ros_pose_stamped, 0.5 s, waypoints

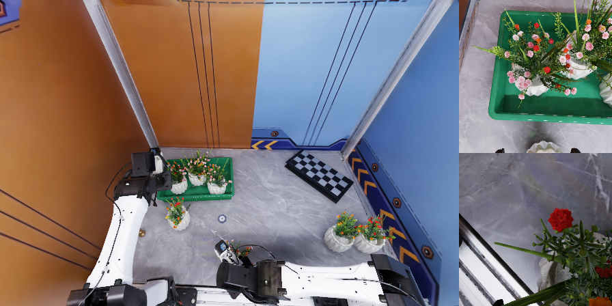R 78 91 112, 30 41 -86, 69 -72 -10, 46. L 346 355 258, 65 9 -75, 14 -99 1, 43. Camera -65 74 852, 68 4 -73, 4 -100 -1
right_pose: {position: {x: 0.0776, y: 0.0911, z: 0.1122}, orientation: {x: -0.899, y: -0.350, z: -0.224, w: 0.140}}
right_gripper: {position: 0.0457}
left_pose: {position: {x: 0.3465, y: 0.3554, z: 0.2578}, orientation: {x: -0.934, y: -0.068, z: -0.351, w: 0.021}}
left_gripper: {position: 0.0430}

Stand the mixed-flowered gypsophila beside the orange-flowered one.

right_pose: {position: {x: 0.0813, y: 0.0993, z: 0.0802}, orientation: {x: -0.909, y: -0.346, z: -0.195, w: 0.130}}
right_gripper: {position: 0.0456}
left_pose: {position: {x: 0.3460, y: 0.3554, z: 0.2582}, orientation: {x: -0.934, y: -0.066, z: -0.350, w: 0.021}}
left_gripper: {position: 0.0438}
